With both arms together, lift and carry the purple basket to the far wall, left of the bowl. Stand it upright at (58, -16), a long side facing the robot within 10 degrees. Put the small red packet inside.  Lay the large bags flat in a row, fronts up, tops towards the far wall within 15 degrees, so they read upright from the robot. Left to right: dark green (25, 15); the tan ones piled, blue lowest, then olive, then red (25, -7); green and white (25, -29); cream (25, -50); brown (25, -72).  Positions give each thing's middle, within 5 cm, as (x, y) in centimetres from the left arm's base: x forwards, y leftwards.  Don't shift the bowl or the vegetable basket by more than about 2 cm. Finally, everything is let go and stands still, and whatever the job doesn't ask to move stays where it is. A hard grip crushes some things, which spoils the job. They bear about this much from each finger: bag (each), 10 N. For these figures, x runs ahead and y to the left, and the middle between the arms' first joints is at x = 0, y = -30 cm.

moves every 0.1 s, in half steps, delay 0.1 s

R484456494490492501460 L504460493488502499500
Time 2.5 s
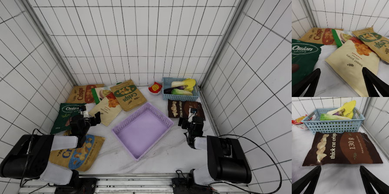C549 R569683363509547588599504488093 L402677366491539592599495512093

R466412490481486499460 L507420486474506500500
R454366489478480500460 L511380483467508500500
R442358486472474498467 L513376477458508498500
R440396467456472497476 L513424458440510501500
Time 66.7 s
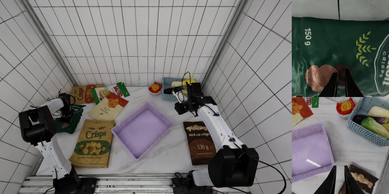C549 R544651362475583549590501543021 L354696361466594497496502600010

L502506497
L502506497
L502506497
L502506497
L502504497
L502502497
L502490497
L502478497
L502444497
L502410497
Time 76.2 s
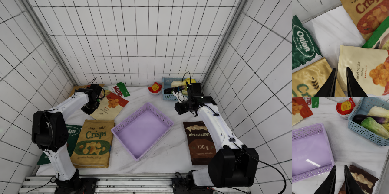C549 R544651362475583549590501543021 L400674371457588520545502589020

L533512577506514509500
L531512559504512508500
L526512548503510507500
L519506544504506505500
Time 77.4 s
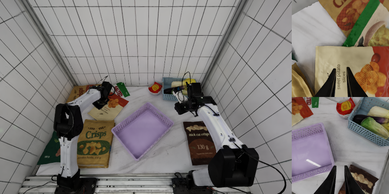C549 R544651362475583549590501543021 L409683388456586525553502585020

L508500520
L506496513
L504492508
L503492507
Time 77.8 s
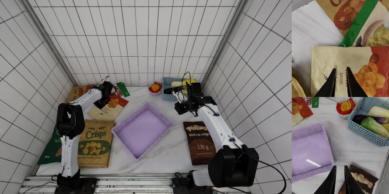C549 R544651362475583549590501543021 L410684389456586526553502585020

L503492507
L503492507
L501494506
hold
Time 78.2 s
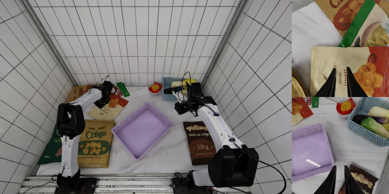C549 R544651362475583549590501543021 L411683390456585527553501585020

hold
hold
hold
hold
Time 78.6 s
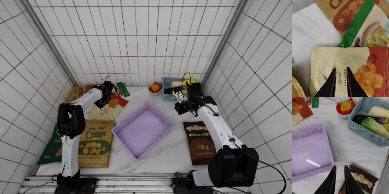C549 R544651362475583549590501543021 L410683390455585526553502585020

hold
L502522494
L502540489
L503554485
L505544489
L506534499
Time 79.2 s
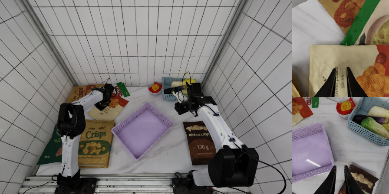C549 R544651362475583549590501543021 L410689388454585524553504585020

L505530503506500499500
L503528502
L503530499
L501530498
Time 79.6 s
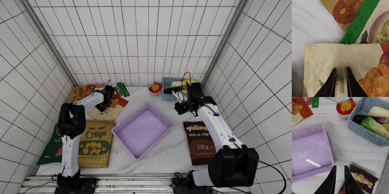C549 R544651362475583549590501543021 L411692389455585526553502585020

L502528497
L501528496
L501528496
L501526496
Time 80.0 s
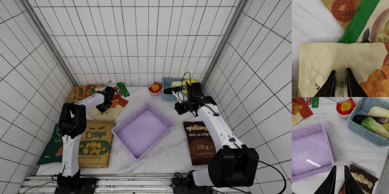C549 R544651362475583549590501543021 L411695389455585527553502585020

L501520496
L501516496
L500516493
L500516493
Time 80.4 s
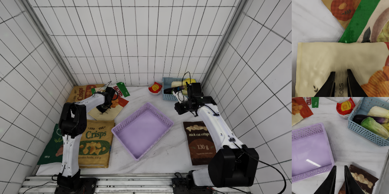C549 R544651362475583549590501543021 L411695389455585527553501585020

L500516493
L501514491
L501512491
L501512491
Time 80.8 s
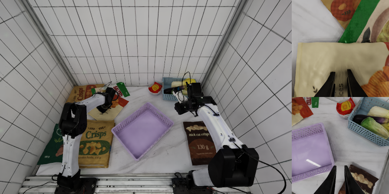C549 R544651362475583549590501543021 L411696389453584528553501585020

L501510491
L503510492
L504510491496500495500
L504510491496500495500
L506510492496500495500
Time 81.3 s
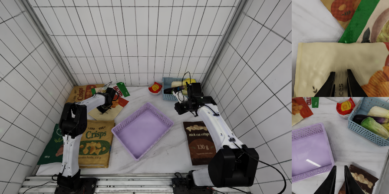C549 R544651362475583549590501543021 L411696389453583529553501585020

L506510492496500495500
L506510492496500495500
L504510491496500495500
L504508491494500494500
L504504491494500494500
L506506492494500494495
L506506492494500494495
L506506492494502494495
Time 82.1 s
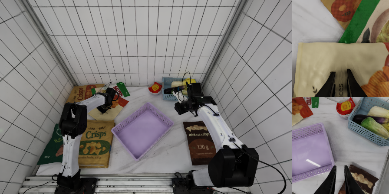C549 R544651362475583549590501543021 L411696389452583529553501585017

L506506492494502494495
L506506492494502494495
L506506492493502496495
L504504491495502497495
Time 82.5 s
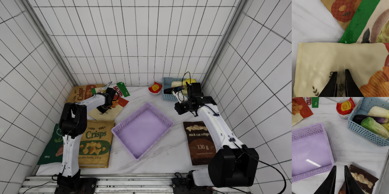C549 R544651362475583549590501543021 L411696389452583529553501585011

L504504491495502497500
L504504491495502497500
L504504491495502497500
L503504492495500497500
L503502492495500497500
L503502492
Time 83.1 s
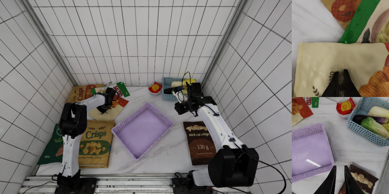C549 R544651362475583549590501543021 L411696389453583529553501585006

L504496515
L503490538
L501484560
L495480573
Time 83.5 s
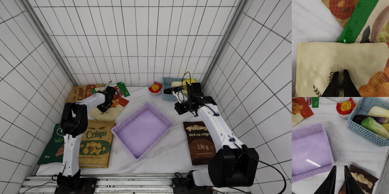C549 R544651362475583549590501543021 L412695391456586525553502585006

L491480561507500507500
L485468548509500508500
L482458541511500509500
L482436538512500511500
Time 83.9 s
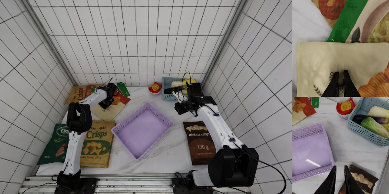C549 R544651362475583549590501543021 L414695396459589522554504584006

L480418537516498513500
L478426533517498514500
L476444532517498514500
L476462529516498515500
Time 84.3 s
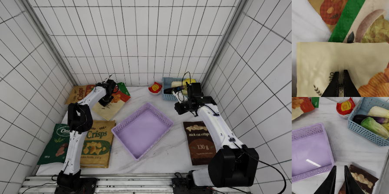C549 R544651362475583549590501543021 L414689397461589521554504584006

L478462533519498515500
L477462538520498513500
L479462539522496514508
L479462539520496513500
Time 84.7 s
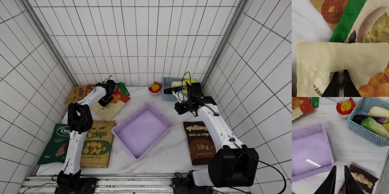C549 R544651362475583549590501543021 L414689397460589521555505584006

L479468532517496514500
L480482520511496512500
L484498506505498511500
L490502501500498507500
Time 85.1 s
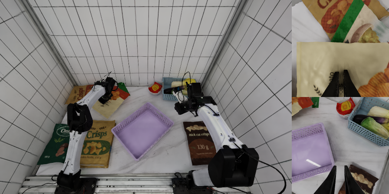C549 R544651362475583549590501543021 L412684401457586527553500584006

L495506497
L498506496
L502504497
hold
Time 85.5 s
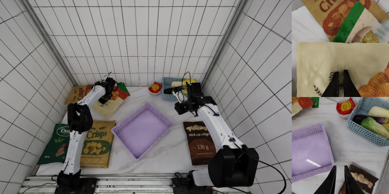C549 R544651362475583549590501543021 L411685401454585527553502585006

L501496498
L503496499
hold
hold
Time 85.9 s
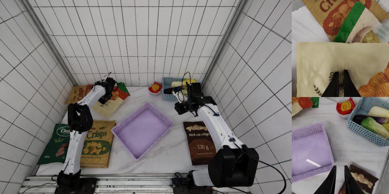C549 R544651362475583549590501543021 L411685401454585526553502585006

hold
L501504498
L503504499
L476468493501508498500
L448432487501516498500
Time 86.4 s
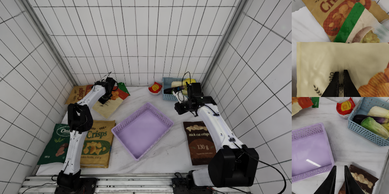C549 R544651362475583549590501543021 L411685401454585526553503585006

L424408481501526498500
L415374491511532495500
L419384499516542494500
L429416499513550494500
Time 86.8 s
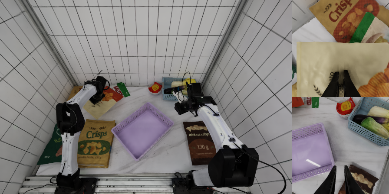C549 R545651362475583549590501543021 L395675395456586527561506579006

L435454497511558495500
L437472501508562496500
L436472506511564495500
L435460512515566496500
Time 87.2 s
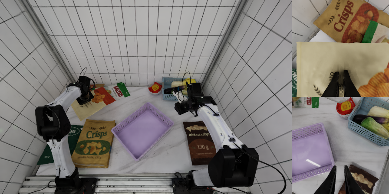C549 R545651362475583549590501543021 L383675391464588531576507565006

L463452516519554496500
L463450516521554497500
L459452511518554498500
L469454511518548498500
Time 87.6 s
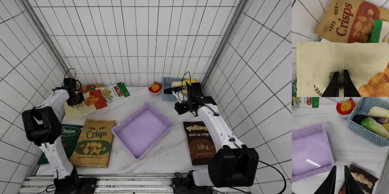C549 R545651362475583549590501543021 L371675389476589539590504544006

L452460504517548499500
L450464500517552499500
L468462505517544499500
L470486506516540498500
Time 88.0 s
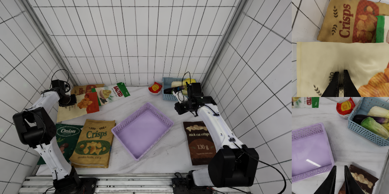C549 R545651362475583549590501543021 L360675387483589543595503531006

L476508511516538498500
L484516513516534498500
L487538513514526497500
L492548512511520498500
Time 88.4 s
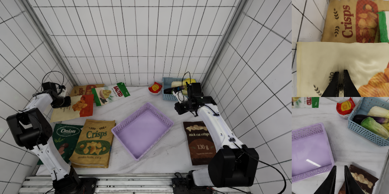C549 R545651362475583549590501543021 L353677385490588547598503517006

L497544515511518498500
L498532518511514498500
L498520518514512497500
L499514516514510497500
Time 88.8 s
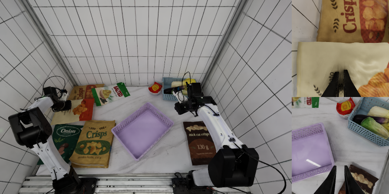C549 R545651362475583549590501543021 L352685385492588546599502513006

L502512516514510497500
L504512515511508498500
L504514515511508498500
L506514513511508498500
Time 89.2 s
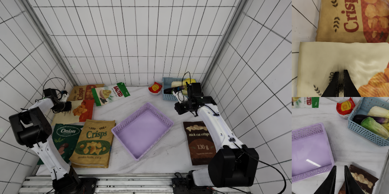C549 R545651362475583549590501543021 L351688385493588547599502511006

L504514512511506498500
L504508512509506497500
L504502512509506497500
L506496513509506497500
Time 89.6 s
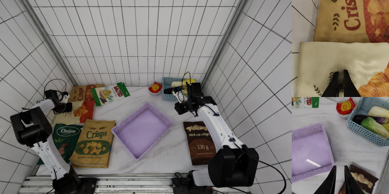C549 R545651362475583549590501543021 L351691385493588547599502511006

L506492513511506498500
L506492513512506496500
L506492513512506496500
L505492511509504497500
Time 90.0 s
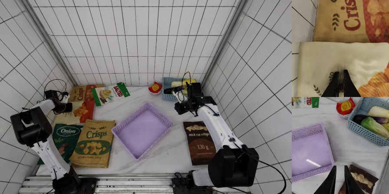C549 R545651362475583549590501543021 L351691385494587549599502510006

L504492508506504499500
L504492505
L502494501
L502496501
